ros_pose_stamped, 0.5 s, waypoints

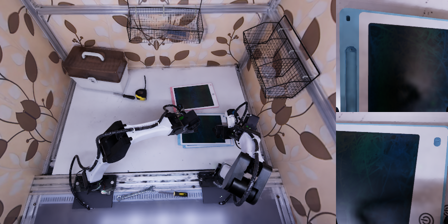R 247 -351 59, 55 27 -79, 13 -96 -24, 92. L 260 -150 67, 37 -25 -90, -1 -96 27, 92. Camera -117 -44 930, 48 -2 -88, -3 -100 0
right_pose: {position: {x: 0.2466, y: -0.3509, z: 0.0593}, orientation: {x: -0.946, y: -0.025, z: -0.294, w: 0.135}}
right_gripper: {position: 0.0922}
left_pose: {position: {x: 0.2604, y: -0.1498, z: 0.0674}, orientation: {x: 0.973, y: 0.023, z: 0.185, w: 0.134}}
left_gripper: {position: 0.0922}

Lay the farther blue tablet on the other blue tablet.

right_pose: {position: {x: 0.2478, y: -0.3505, z: 0.0599}, orientation: {x: -0.927, y: -0.033, z: -0.311, w: 0.207}}
left_pose: {position: {x: 0.2633, y: -0.2168, z: 0.0768}, orientation: {x: 0.962, y: 0.012, z: 0.190, w: 0.194}}
